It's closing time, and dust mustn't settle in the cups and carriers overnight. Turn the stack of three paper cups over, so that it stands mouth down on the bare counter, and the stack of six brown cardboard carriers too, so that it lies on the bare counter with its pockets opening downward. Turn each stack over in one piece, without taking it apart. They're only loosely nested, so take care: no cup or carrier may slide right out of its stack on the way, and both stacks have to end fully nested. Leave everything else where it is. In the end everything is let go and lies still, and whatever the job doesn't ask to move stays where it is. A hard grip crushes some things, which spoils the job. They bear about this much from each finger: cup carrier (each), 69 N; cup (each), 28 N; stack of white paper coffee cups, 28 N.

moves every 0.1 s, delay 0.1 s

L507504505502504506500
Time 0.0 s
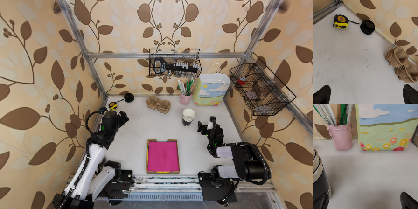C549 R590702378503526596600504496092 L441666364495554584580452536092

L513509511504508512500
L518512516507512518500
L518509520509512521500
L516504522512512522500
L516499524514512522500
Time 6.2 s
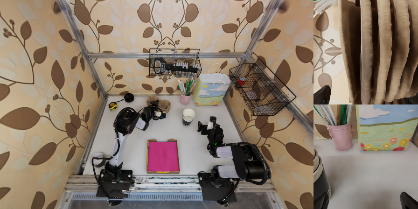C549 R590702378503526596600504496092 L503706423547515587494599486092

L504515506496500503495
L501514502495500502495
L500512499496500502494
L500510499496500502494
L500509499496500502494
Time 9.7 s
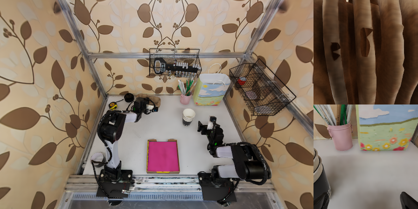C549 R590702378503526596600504496092 L483695424531541586487591461063

L489473502504497498500
L491472502505497498500
L493470503506498498500
L494470503507498498500
L494470504507498497500
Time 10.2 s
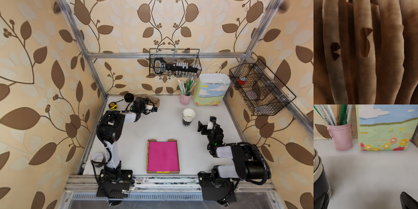C549 R590702378503526596600504496092 L481696423530544585486590458063

L494469504507498497500
L494472504507498498500
L496481503505499498500
L499491503
L500498502
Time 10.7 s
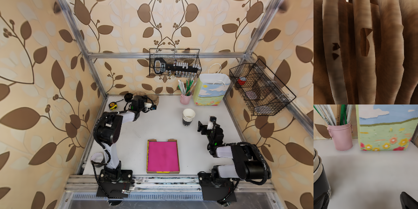C549 R590702378503526596600504496092 L480689423529539587489592463063

L501499502
L501499502
hold
hold
hold
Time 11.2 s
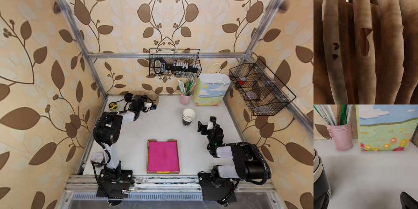C549 R590702378503526596600504496092 L480688424529538588489593464063

L501502501
L501502501
L501502500496495488500
L501502500492490476500
L501502500487484460500
L501502500483480449500
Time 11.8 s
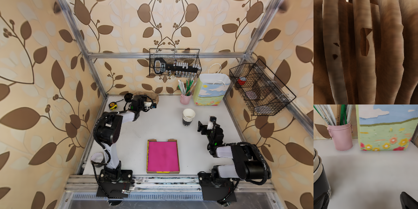C549 R590702378503526596600504496092 L479688424529537588503592460063

L501502500481476440500
L501503500479474434500
L501503500478473431500
L501503500477472429500
L501503500477472428500
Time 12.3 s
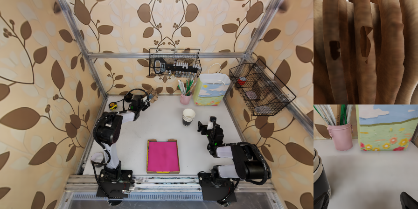C549 R590702378503526596600504496092 L478687424529536589572552455063

L501503500477471428500
R496501496500498500500 L501503500477471428500
R493501492499495500500 L501504500477471428500
R489502488499493499500 L501504500477471428500
R487502484499492499500 L501504500477471428500
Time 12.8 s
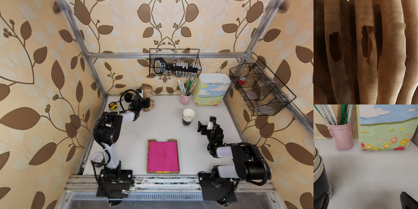C549 R589702378502526596600504497092 L477688424528536589593465485063

R484504484499491499500 L501504500477472430500
R482506484498490499500 L501504500478473432500
R479506485497489499500 L501504500480476440500
R479506486497489499500 L501504499482479447500
R478506487498489499500 L501516499488486465500
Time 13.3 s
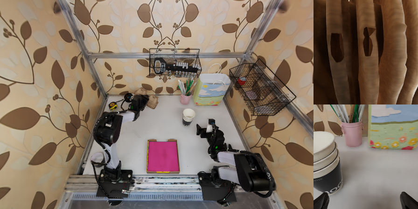C549 R584702373493526596600504506092 L478689424528537589536410526063

R477509487497490498500 L501528499492492480500
R476509488497490498500 L500541499495496491500
R477506490498491498500 L499552496495498497500
R484505492499494499500 L499547494496499500500
R484506493498494499500 L499539495
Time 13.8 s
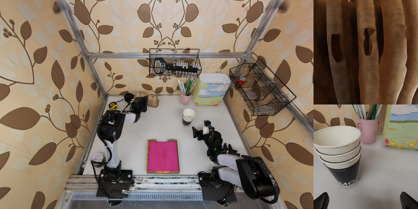C549 R576703370482528594598503518092 L478697425528537589510407536063

R484505494499495499500 L499529496
R485505495499495499500 L499525496
R487505497499496499500 L499526494
R489503499 L498526494498500502500
R489501500500498499500 L498525493497500502500
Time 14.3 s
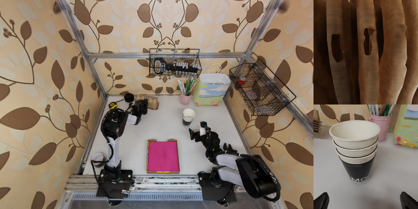C549 R569705368475531592597503526092 L478704425528535589508406534063

R490497502 L498525493497500503500
R494495503 L498524493496500503500
R497493504503500501500 L498525493496500503500
R499491505504501501500 L498527492496500503500
R499490505504501502500 L498526492496500503500
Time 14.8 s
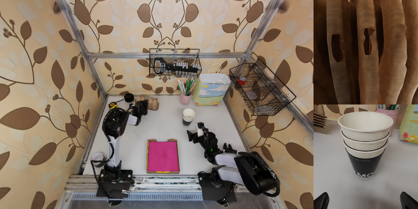C549 R566708367473534590596502528092 L479706426528534590508406534063

R499490505504500501500 L498525491496500503500
R499490505504501501500 L498522491496500503500
R499491504503501501500 L498520492496500503500
R499493503 L498519492496501503500
R499496502 L498520492496501504500
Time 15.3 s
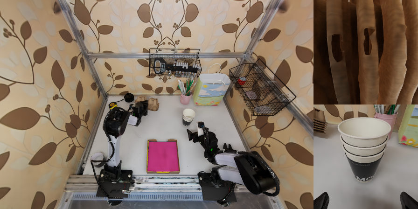C549 R566706368474532591596501527092 L479708426528534590507406534063

L498518493496500503500
L499512495498500503500
L500505498
hold
hold
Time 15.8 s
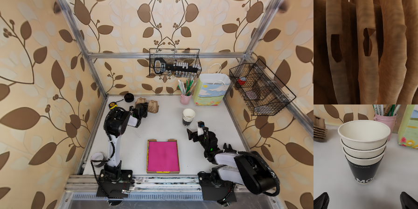C549 R566705369474531591596502527092 L478712424528538588509407537063

hold
R496505511 L499500500500500501514
R492510523
R489512534 L499501500499500500496
R488510539 L500503499498500500494
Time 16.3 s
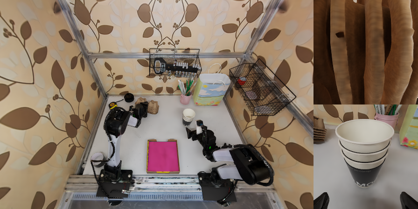C549 R565709373474534590596502527092 L478712424528537589510407535073

R488497539505500502500 L499505499497500501500
R489493538506500502500 L500507499496500501506
R491496530504500501500 L499508498494500501509
R494502524 L499508497493500502507
R496506517 L499507497492500502508
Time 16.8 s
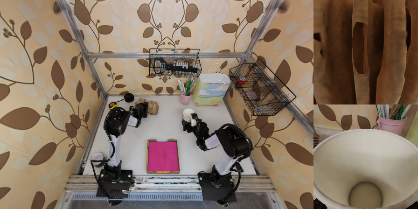C549 R560709389473529592596502527092 L478713423528539588511408538076

R497508514 L500502497493500502505
R499509507497500499495 L499498498493500502507
R501511502497500499495 L499498496492500502505
R502512498496500499494 L498498495492500502500
R502513498496500499494 L498498494492500502500
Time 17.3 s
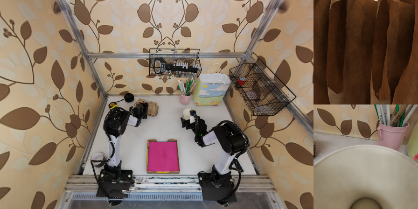C549 R558707394473527592596502527087 L478715422527545585513411544086

R502513498496500499494 L498499493492500502500
R502513497496500499494 L498500492492500502500
R502513497496500499495 L497501490492500502500
R502513497496499498495 L496502490491500502500
R502512497495499498507 L496502488491500502500
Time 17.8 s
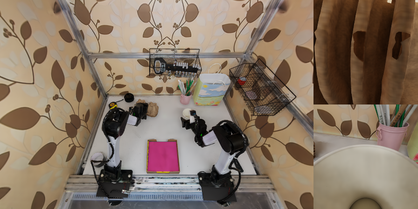C549 R558707394473526593596502527085 L477715421526550583514413548086

R501512496495499498500 L496502486490500502500
R501512496495499498500 L496502485490500502500
R501512496495499498500 L496502484490500502500
R501505496495499498500 L495501482491500502500
R501497495496499498500 L495501480491500502500
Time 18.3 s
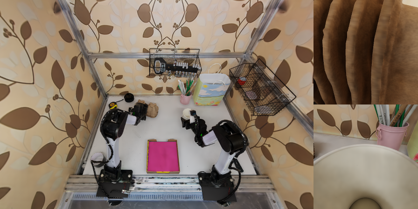C549 R558709394473528592596502527084 L476716418525557579516418554086

R501479494500500500507 L494500478491500502505
R501454496506500502500 L494499478491500502505
R502443495510500503500 L493499478492500502500
R500500500500500500507 L500500500500500500500
R500500500500500500500 L500500500500500500500
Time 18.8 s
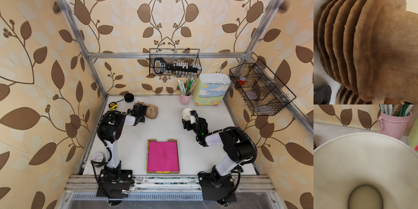C549 R559708390473538589596502528081 L474715413524562575518422559090

R500503501 L501499502
R499477504507500502507
R498467508512500504500
R498467509512500504500
R498467509512501504500
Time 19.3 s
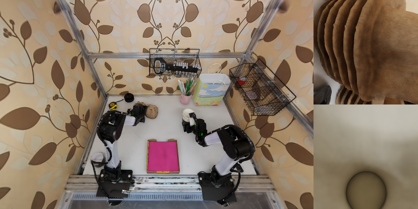C549 R560716387474548584596502528076 L474715413524561575518421559090

R499467509512501504500
R499470509512501503500
R499477508510501502500
R500485506507501502500
R500489504505501501500
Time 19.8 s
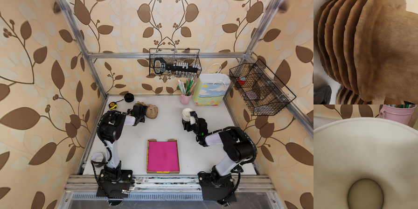C549 R559710389473541587596503529076 L474715413524562575518421559090

R500493503503500501500
R500496501
R500497501
R501499500
hold
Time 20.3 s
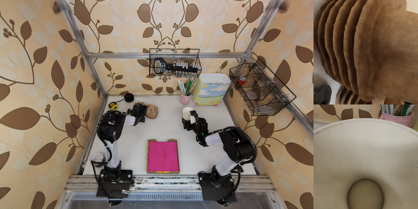C549 R559708390472538588596503529076 L474715413524562575518422559090

hold
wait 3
R499505500 L498499494
R499509500 L496497488498500500500
R500511500 L495497483
R500515499 L494496481497500501500
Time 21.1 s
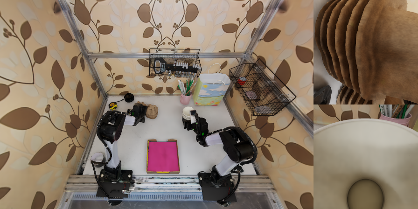C549 R559707390473536589596503528076 L474715412523563574518422560090

R500517498 L495497482
R500514498 L496500487
R500512499 L496502487
R500511499 L496502487497500500500
R500513498 L495501485
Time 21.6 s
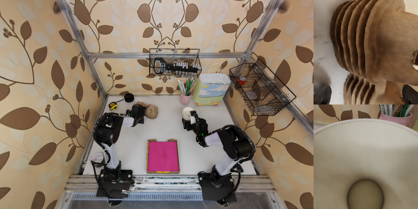C549 R559708390473535589596503528076 L473714408523564573519423561090

R500514498 L495499486
R500514498 L496500487498500500500
R500513498497500499515 L497501490
R500512498497500499515 L498502493
R500513497497500499509 L498502494
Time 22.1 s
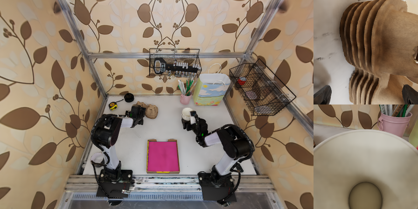C549 R559709391472535590596503528087 L472713405523565572519424563090

R500514497497500499500 L498501494
R500513497497500499500 L498501495
R500509498 L499501495
R499503499 L499500497
hold
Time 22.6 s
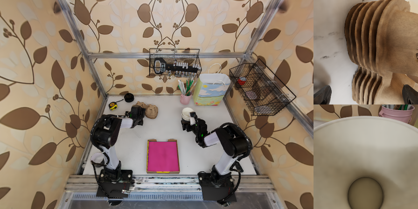C549 R559712390473537589596503528091 L472713404523566572519425563090

hold
hold
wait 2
R500499504501501500500
R499498508502501500500
R498497512504501501500
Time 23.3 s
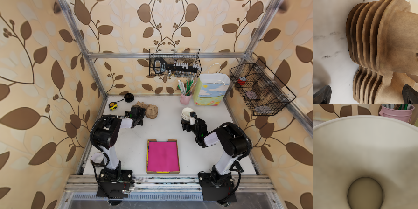C549 R559712390473537589596502528091 L472713403523566571519425563090

R496492515506501501500
R495487517507500502500
R495484517508500502500
R496486513506500502495
R497489510505500501495
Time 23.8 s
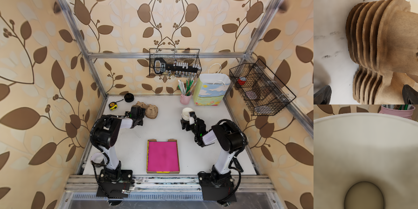C549 R559714393473535590596502528091 L472713403523566571519425563090

R498490508504500501494
R498490507503500501494
R498491507503500501494
R497491506503500500494
R498493505502500500495
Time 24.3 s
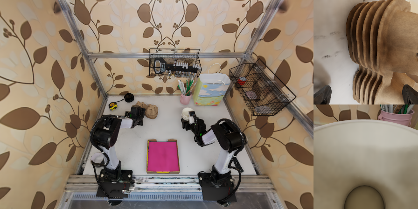C549 R559712394473533591596502528080 L472713403523566571519425563090

R499496503
R499497502
hold
R500493499
R500486498
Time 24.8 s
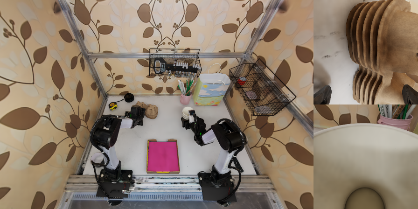C549 R558711395473531591596502527078 L472713403523566571519425563090

R501476495
R501466493
R503460486
R505461480
R504477482
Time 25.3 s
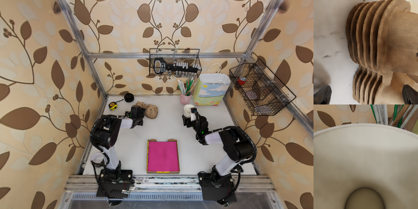C549 R559699393473528592596502527078 L472713403523566571519425563090

R503495487496500499500
R501513492493499498500
R500516493493499498500
R500511495496499499500
R499507496
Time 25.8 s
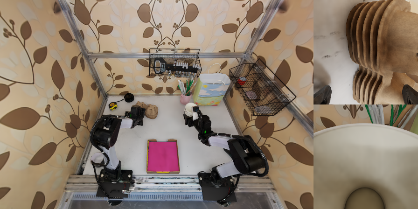C549 R560694391474529592596502527078 L472713403523566571519425563090

R499505496
R499505496
R499504497
R499502498
hold
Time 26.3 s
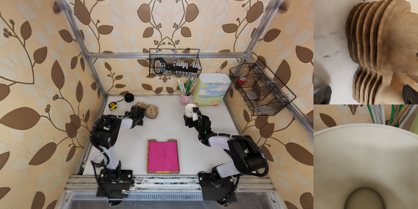C549 R560696390474531591596502527078 L472713403523566571519425563090

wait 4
R495495499498503508500 L500492496501500499500
R490492498497505515500 L499485491
R487489498495508521500 L500476485502500497500
R489485500495510524500 L502473482501501497500
R491482502495512526500 L507476478500501496500
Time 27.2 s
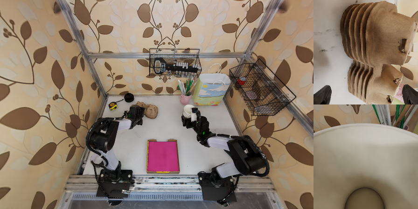C549 R555696388471532590596514526078 L471707401524563574517422560090

R491479505495513527500 L510480475499502496500
R490478507495513528500 L515484473498502496500
R490478507495514528500 L520486473498502496500
R490480507495514528500 L523488475498502495500
R490481507495514528500 L523490476499501495500
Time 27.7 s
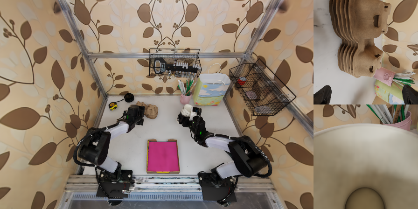C549 R548693387471532590589544513078 L475694393530557577513418556090

R490483508495514528500 L523492477499500495500
R490485509495514528500 L524492478500499495500
R490488509494514528500 L526491481500499495500
R489492510493514527500 L526492483501499494500
R489494510493513527500 L526492484502499494500
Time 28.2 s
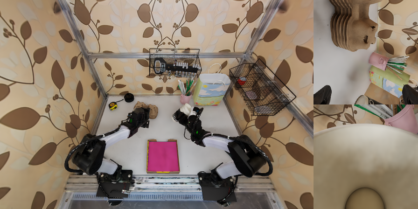C549 R542689387472529592571571499078 L487688384538552577508416553090

R488494511493513527500 L527491485503499493500
R489495511493513527500 L529488487504499491500
R488495512493514527500 L530486490506498490500
R489495511494513525500 L528486492506498490500
R490497511494512522500 L525489494505498491500
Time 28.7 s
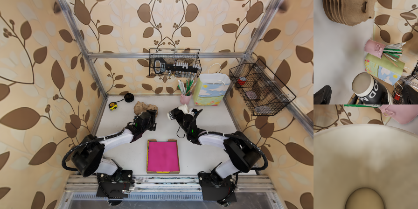C549 R534688389474528592545588486078 L499685377544545577501413550090

R493497510495511519500 L521492496504498493500
R497497509497509513500 L514498499503498495500
R498498508497508511500 L512501500502498497500
R498498509498507509500 L511502500502498497500
R497498509498507509500 L513503499
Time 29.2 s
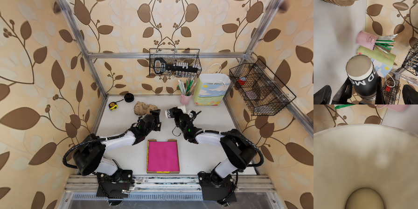C549 R531688390476528593526594478078 L505681375548537580493411545090

R497498508498506508500 L513503498501500498500
R497497508499506507500 L511503499501500498500
R497497508499506507500 L511502499501499498500
R497497508499506507500 L512503499501499498500
R498497508499505505500 L510504499
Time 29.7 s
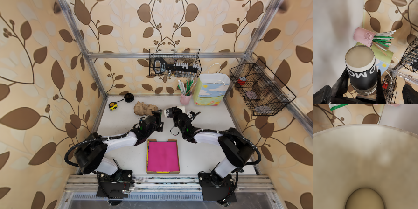C549 R529688391476529593516595475078 L509680374549533580490410543090

R500496507500504503500 L507504501
R501496507500504502500 L505503502
R501498506500504501500 L505504502
R501497506500503500500 L505504501
R501498505 L505504501
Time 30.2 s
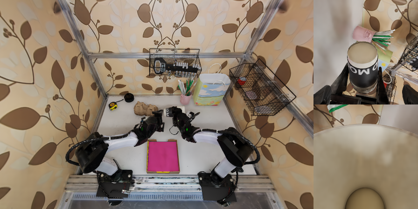C549 R529687392477528593512596474078 L510680373549533581489410543090

R501500503 L504503501
R501501502 L503500501
R501502501 L502497501
L502496501
L501496501
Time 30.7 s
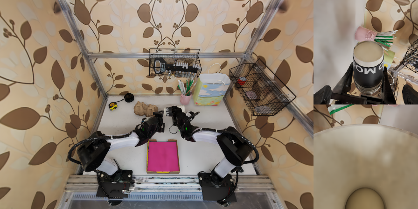C549 R529687393479529593512596473078 L511682373549534581490411544090

L501497501
L500498501
hold
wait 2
L508504512
L516509524
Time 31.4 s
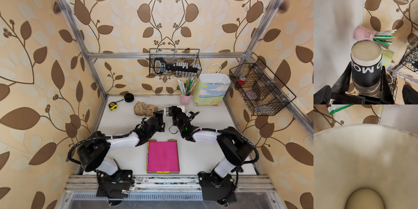C549 R529687393479529593512596473078 L511681374549533581489410543090

L515509521
L514509521
L513505520
L515503523
L510503515
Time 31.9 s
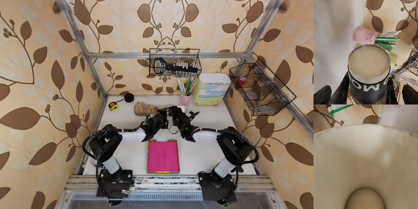C549 R529687393479529593512596473078 L517685381548534581489411544090

L507504511
L506504510
L507505512
L506506511
L504504507
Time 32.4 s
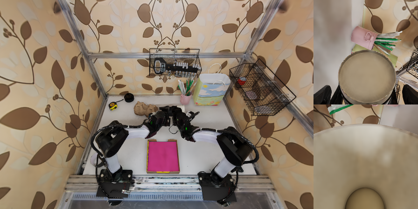C549 R529687393479529593512596473078 L521686388548533581488411544090

L504504506
L504504507
L504505508
L504506508
L502505505501502501495
